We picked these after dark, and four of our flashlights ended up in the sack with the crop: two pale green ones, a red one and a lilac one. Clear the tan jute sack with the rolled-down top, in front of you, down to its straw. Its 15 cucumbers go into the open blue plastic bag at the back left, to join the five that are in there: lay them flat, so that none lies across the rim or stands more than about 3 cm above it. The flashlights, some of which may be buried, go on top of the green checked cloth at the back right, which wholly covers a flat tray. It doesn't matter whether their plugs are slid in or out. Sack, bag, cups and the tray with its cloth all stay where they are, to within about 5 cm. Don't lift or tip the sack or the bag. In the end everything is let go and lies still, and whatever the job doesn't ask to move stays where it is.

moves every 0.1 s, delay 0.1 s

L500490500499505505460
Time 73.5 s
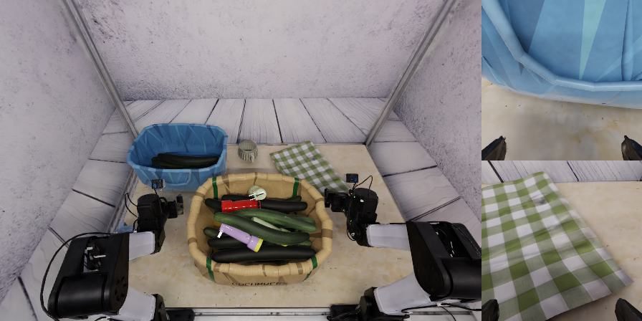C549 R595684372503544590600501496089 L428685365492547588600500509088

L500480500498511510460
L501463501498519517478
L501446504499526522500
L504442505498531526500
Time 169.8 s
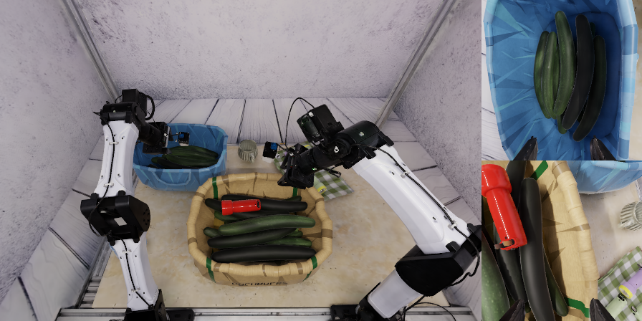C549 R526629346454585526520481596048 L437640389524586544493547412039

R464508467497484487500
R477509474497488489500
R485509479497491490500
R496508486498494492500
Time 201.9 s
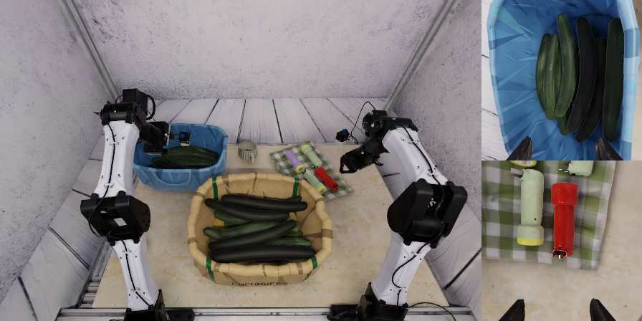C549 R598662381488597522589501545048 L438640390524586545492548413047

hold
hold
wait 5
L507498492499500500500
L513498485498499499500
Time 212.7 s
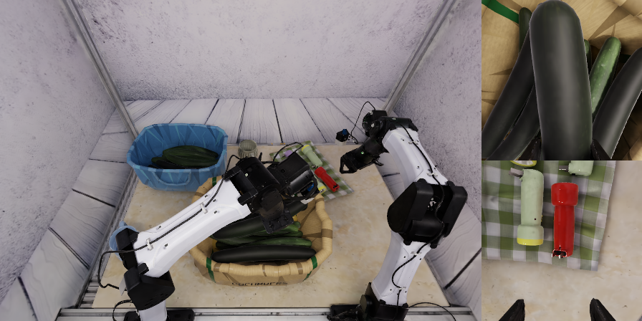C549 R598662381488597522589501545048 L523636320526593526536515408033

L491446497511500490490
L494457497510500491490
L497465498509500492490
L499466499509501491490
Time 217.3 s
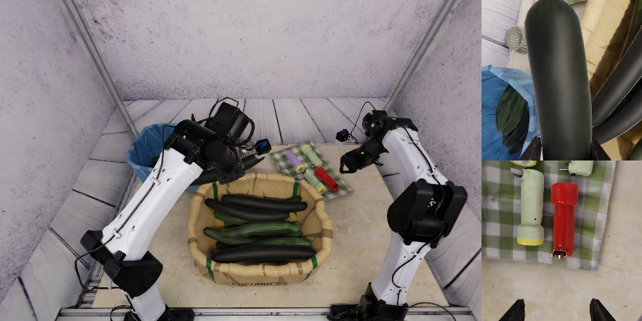C549 R598662381488597522589501545048 L493625354519585549532542415033

L459500567516508510490
L462506569513508511490
L464516572510508512490
L465525574507508512490
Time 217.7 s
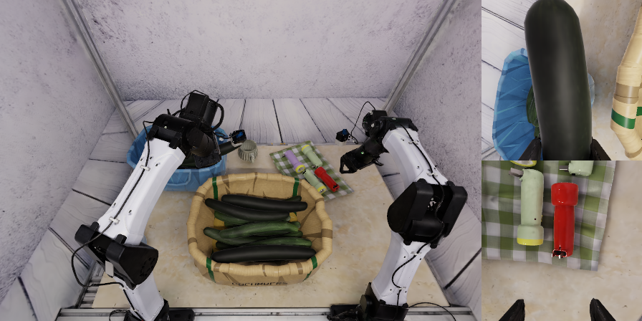C549 R598662381488597522589501545048 L476628372512582556525553419033

L465524573508507512490
L464518572510507511490
L463512571512507511490
L463512572512507512490
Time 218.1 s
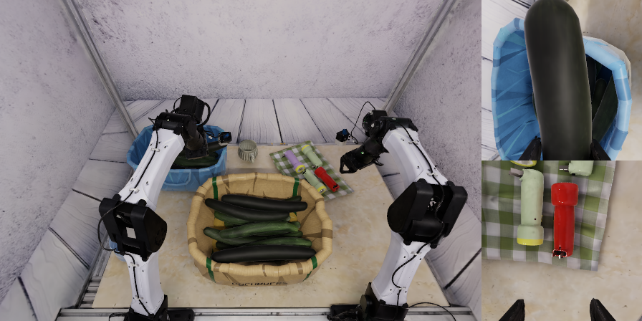C549 R598662381488597522589501545048 L463643391504585553514552416033

L463516572512506512490
L470527568510505510490
L476536564509504507490
L486541555508502504490
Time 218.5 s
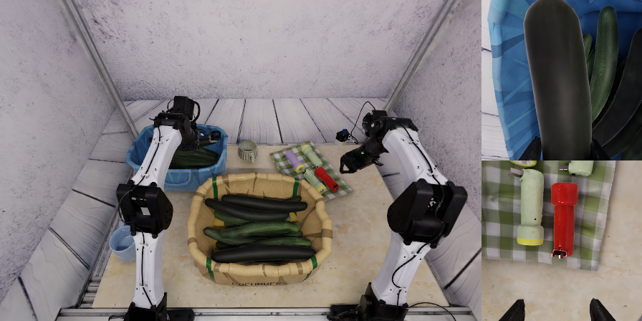C549 R598662381488597522589501545048 L451656410499583555505555417033

L495542549508502502490
L500532538507501501490
L502522532507501500490
L502509526507501500490
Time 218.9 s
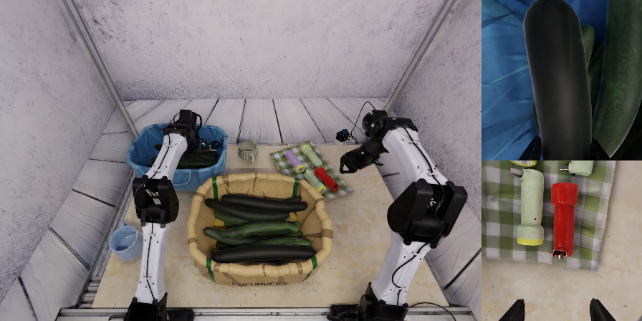C549 R598662381488597522589501545048 L449678419497586551503551414033

L501502522508501500490
L500496519508500500490
L500500516506500500490
L499505513504500500490
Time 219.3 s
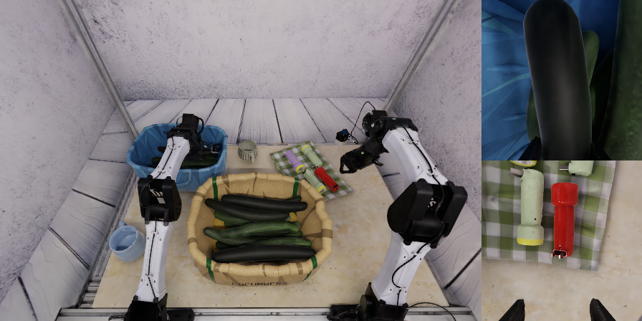C549 R598662381488597522589501545048 L449683422497586552502552414033

L499507511503500500490
L499502511504500500490
L499501510503499500490
L499501510503499499490
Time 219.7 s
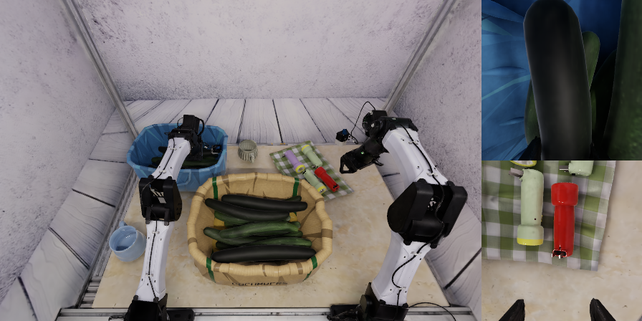C549 R598662381488597522589501545048 L449685423497586552501552414033

L499500509503499499490
L499501509503499499490
L499500509504499499490
L499500509503499499490
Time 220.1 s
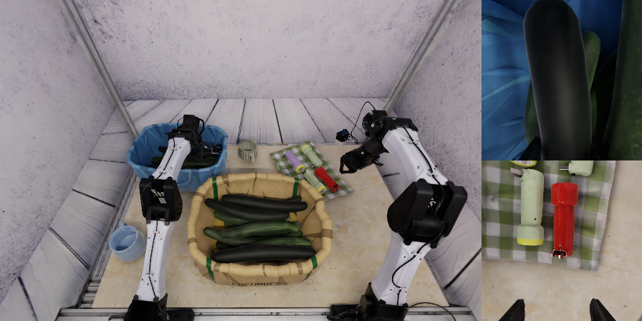C549 R598662381488597522589501545048 L449685423497586551501552414033

L499501509503499500490
L499500509503499500490
L499500508504500500490
L499500508504500500490
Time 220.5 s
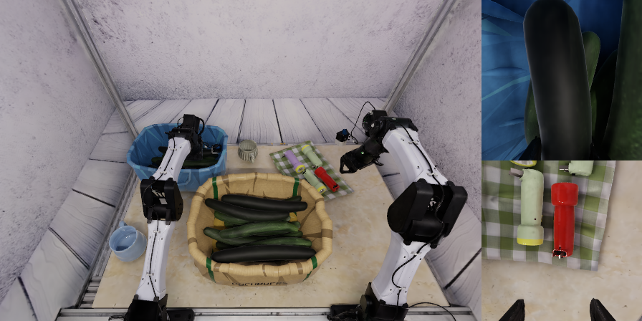C549 R598662381488597522589501545048 L449685423497586551501551414033

L499501508504500500490
L499501508504499499490
L499501508504499499490
L499501508504500500490
L499501508504500500490
L499501508504499500514
L499500508504499500510
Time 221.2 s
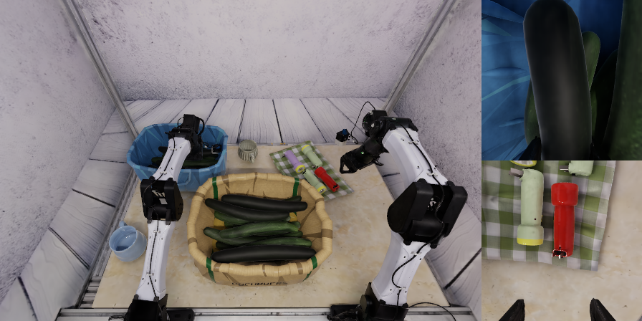C549 R598662381488597522589501545048 L449685423497586551501551414034

L499501507504499499506
L499504503
L499503504
L499501503
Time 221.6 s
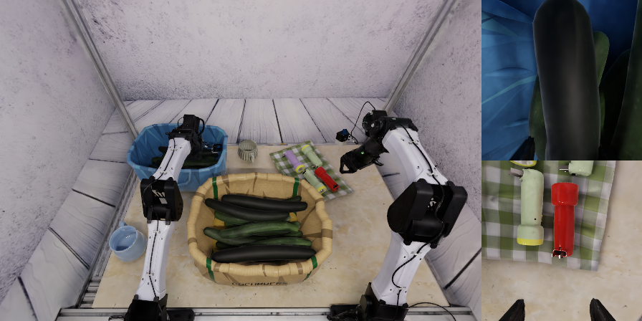C549 R598662381488597522589501545048 L449685425497585553501553415043

hold
L499493498
L499486495
L497475487
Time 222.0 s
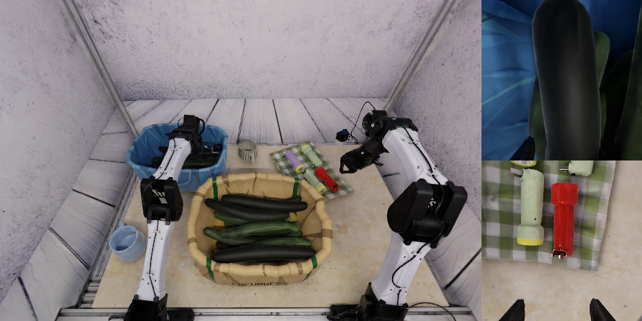C549 R598662381488597522589501545048 L449685425497584554501554416043

L495463480
L492448468499501498500
L489439455496503497500
L485441437490507495500
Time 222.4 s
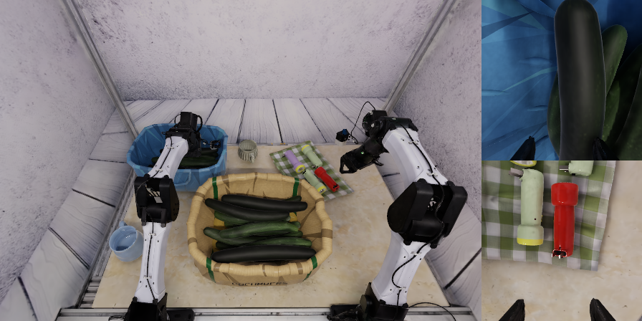C549 R598662381488597522589501545048 L448674425497579561502561421043

L486455423483512492500
L488471414477516490500
L492482409473518489500
L498493412471518489500
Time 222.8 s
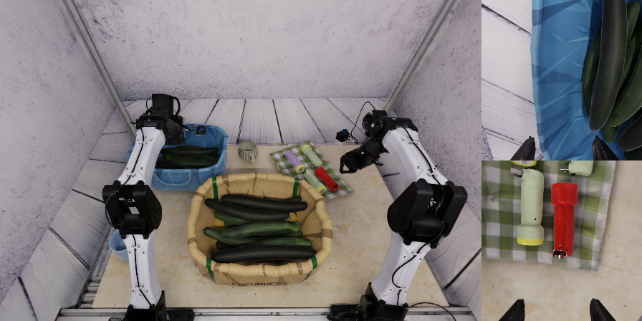C549 R598662381488597522589501545048 L439646415504572569500569428043

L505497415470517489500
L510501425472515490500
L514505431474513490500
L516518440474510491500
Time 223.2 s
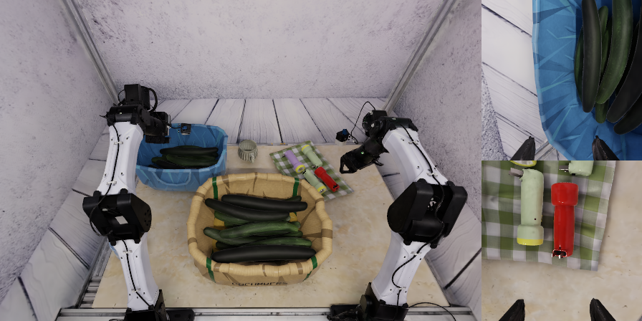C549 R598662381488597522589501545048 L433635403514575564495565425043

L517525447475508492500
L517523453477506493500
L516521457479505494500
L515520459479504494500
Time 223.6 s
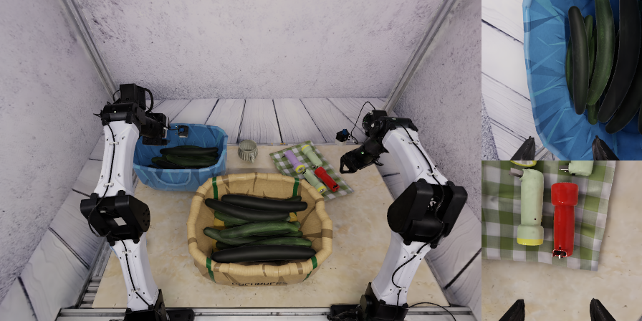C549 R598662381488597522589501545048 L434635399518578560492562422043

L514519460480504494500
L513519462481503494500
L510521465481503495500
L508520468483502497500
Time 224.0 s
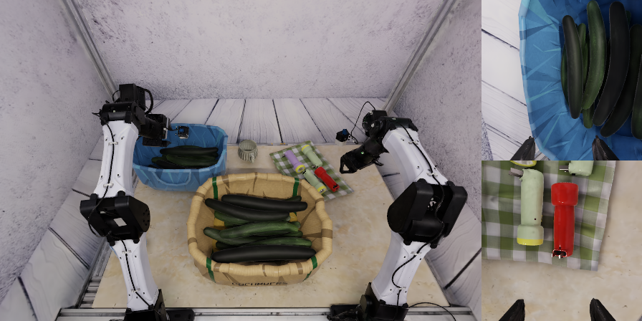C549 R598662381488597522589501545048 L436635397522579557492559420043

L506518472485501498500
L504515477487500498500
L502512480489499499500
L501509484491499499500
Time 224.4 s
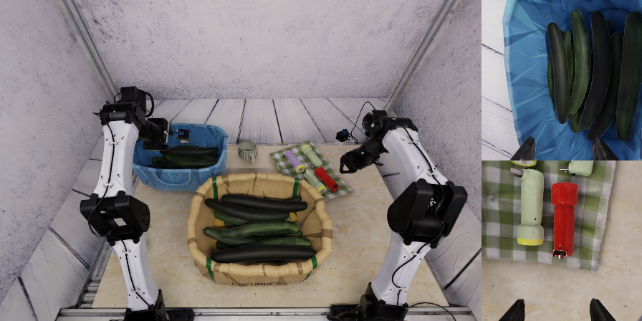C549 R598662381488597522589501545048 L437638393524583550492553416043

L501506489494499499500
L500504493496499500500
L500502497
hold
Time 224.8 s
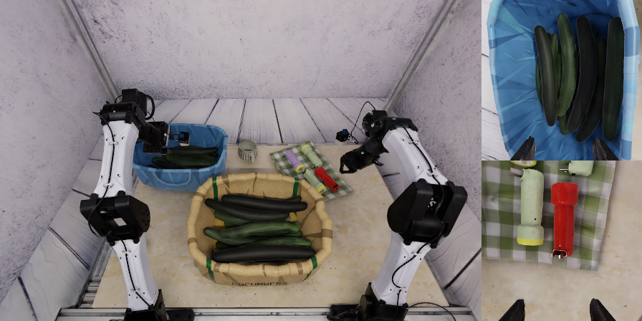C549 R598662381488597522589501545048 L437640389525586545492548413043

hold
L498500501
L498500501
hold
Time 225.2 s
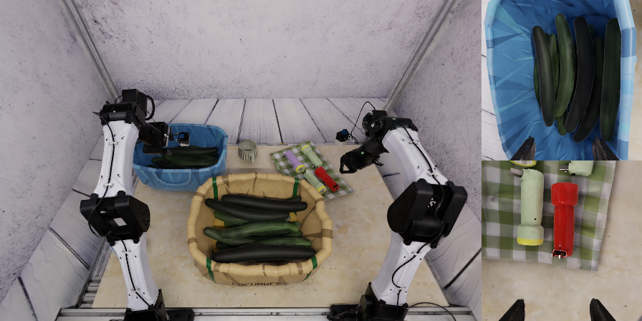C549 R598662381488597522589501545048 L437640389525586544493547412043

hold
hold
L499499501
L499498501
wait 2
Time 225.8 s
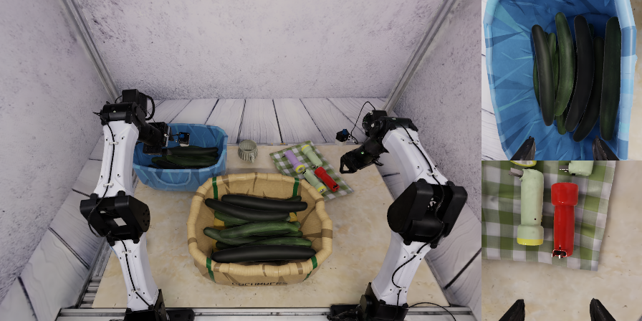C549 R598662381488597522589501545048 L437640389524586544493547412043

hold
L506499494499501499500
L512499486497501498500
L522499472493501497500
L532499462491501496500
L542499450487501495500
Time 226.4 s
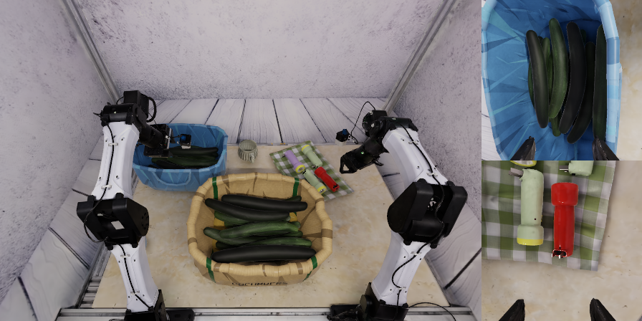C549 R598662381488597522589501545048 L441640384525587541493544411042

L546501441484500494500
L547503437482500494500
L547505435480499494500
L547506434479499493500
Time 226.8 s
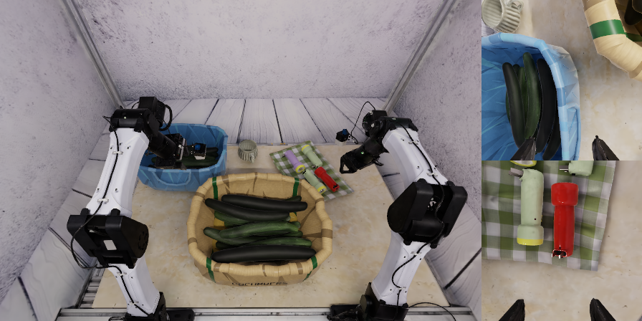C549 R598662381488597522589501545048 L456638367530590530492534406042

L548506434478499493500
L548506432477498492500
L549505432477498492500
L550504432477498492500
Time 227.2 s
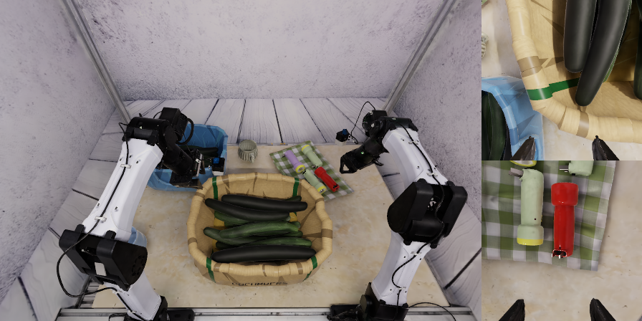C549 R598662381488597522589501545048 L471638348535592515492519402042

L550503432477498492500
L548502434477497492500
L546502436477497493500
L540502445479496494500
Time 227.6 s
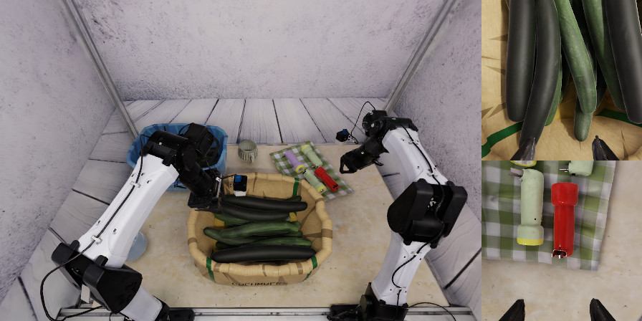C549 R598662381488597522589501545048 L487638327542591498490503400042

L535501453481496495500
L527502465485496496500
L521501474487497497500
L514501484491498497500
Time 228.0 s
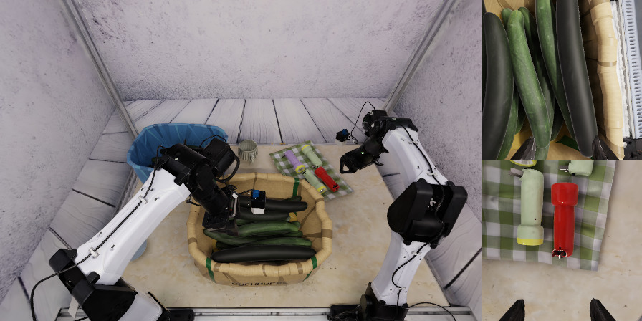C549 R598662381488597522589501545048 L497638313545588486491489401042

L509501491493498498500
L505502495494499498500
L504502496495500499500
L503502495496501499500
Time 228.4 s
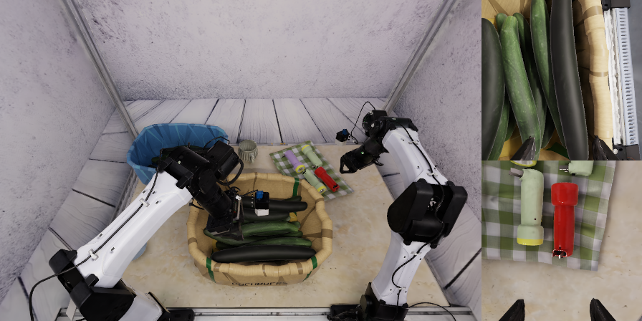C549 R598662381488597522589501545048 L499638311546587484494485401042

L503503496496501499500
L502503496496501500500
L502502497
L501502499
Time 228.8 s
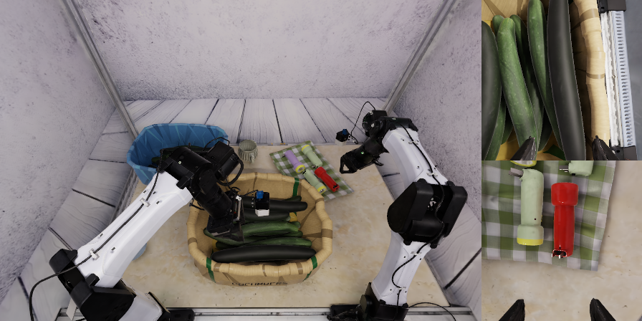C549 R598662381488597522589501545048 L500638310548586482494484402042

L501502500
L501502501
L501502501
hold
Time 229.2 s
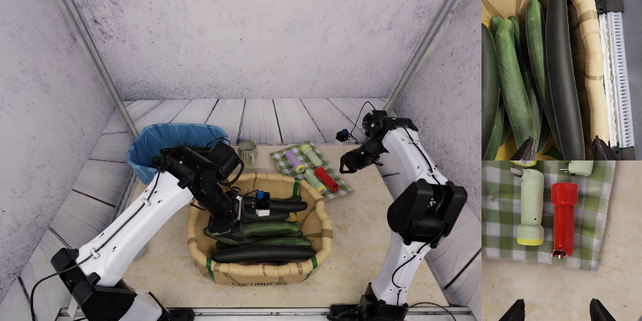C549 R598662381488597522589501545048 L500638310548586481493482402042

hold
hold
hold
L509502499503499508507
L517505497506497516507
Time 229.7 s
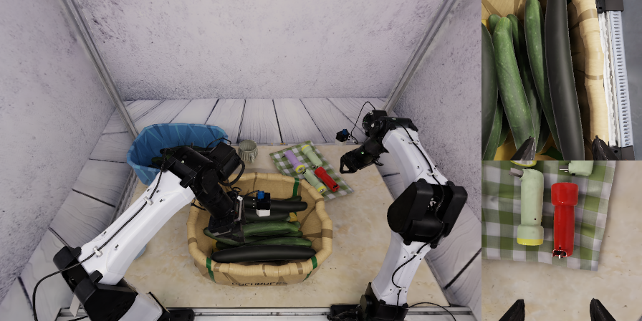C549 R598662381488597522589501545048 L501639310547586481493482402044

L527510496512495523500
L528514498516490527500
L522523503516487526500
L515529507514486524500
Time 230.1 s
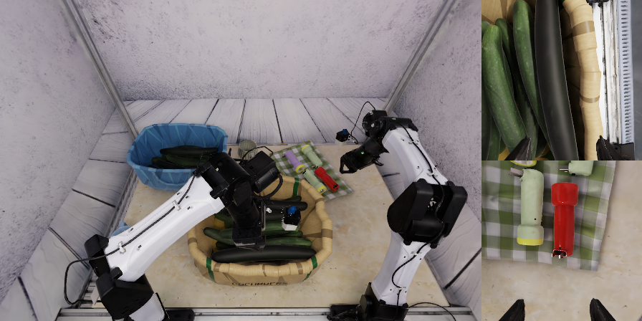C549 R598662381488597522589501545048 L513640304530595487492489401049

L503537511508488522500
L498540513504490520500
L495537511503493513500
L494535507503495508500
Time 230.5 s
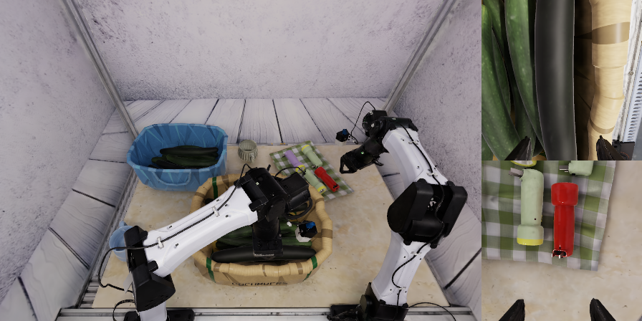C549 R598662381488597522589501545048 L517651304510599493501493400049

L495529506503497505500
L500521507504498501500
L502513507505499499500
L500512506505499499500
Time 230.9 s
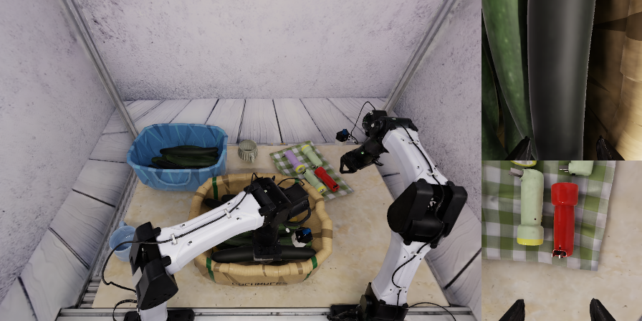C549 R598662381488597522589501545048 L516661305504600491504491400049

L499507505505499499500
L498502505505499499500
L497498506505499499500
L496497505504499500500
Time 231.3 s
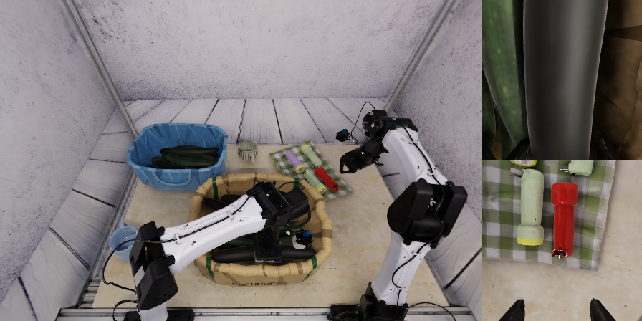C549 R598662381488597522589501545048 L517664305504600492504492400049

L495497504504499500500
L495497504504499500500
L495497504503499500500
L497497503
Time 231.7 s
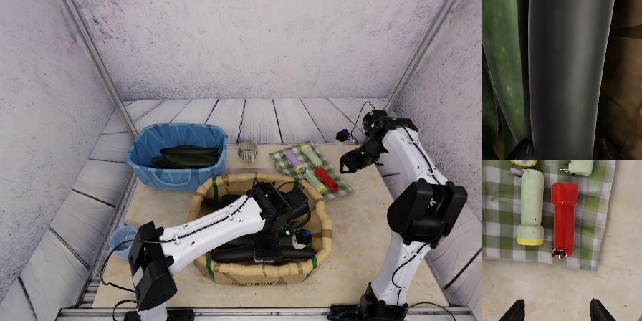C549 R598662381488597522589501545048 L516664305504600494504494400049

L498498502
hold
hold
hold
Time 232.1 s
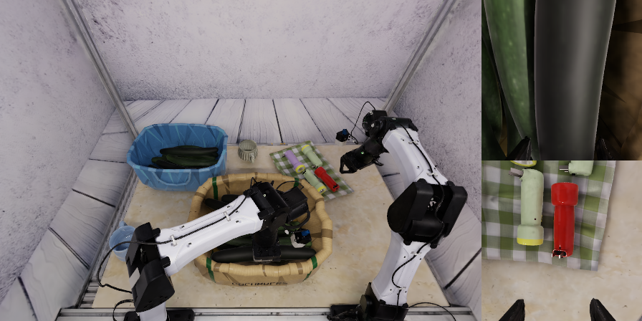C549 R598662381488597522589501545048 L516663306505600495504495400049

L500500500500500500494
L500500500500500500494
L500500499500500500488
L500500500500500500488
L500500500500500500488
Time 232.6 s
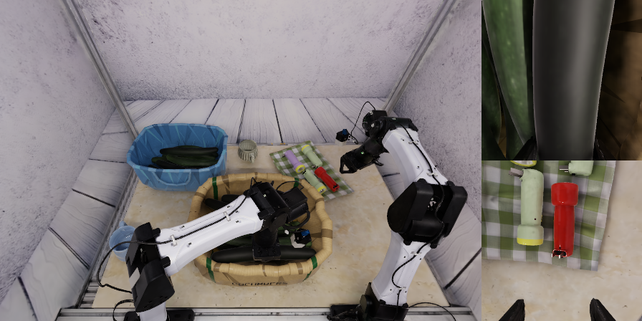C549 R598662381488597522589501545048 L516663305505600495504495400039

L500500501501500500488
L501500501501500500494
L501500500500500500494
L500493502505500500494
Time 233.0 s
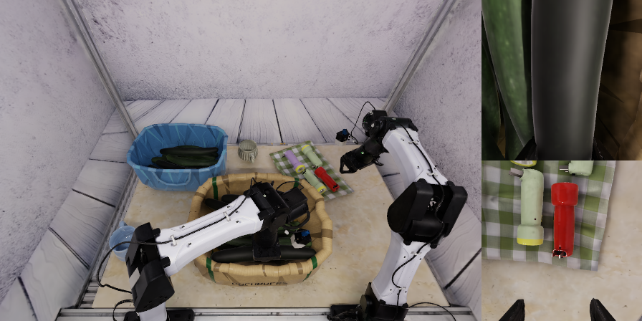C549 R598662381488597522589501545048 L516663305505600495504495400037

L500485503509500499504
L499472506517499499500
L498458509524500498500
L498443511530500496500
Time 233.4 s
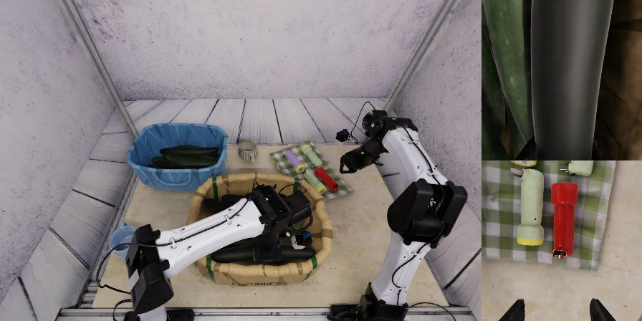C549 R598662381488597522589501545048 L516663306501600502504502400037

L498429513534500493500
L498431515531499492500
L498437514527499491500
L498454514519498492500
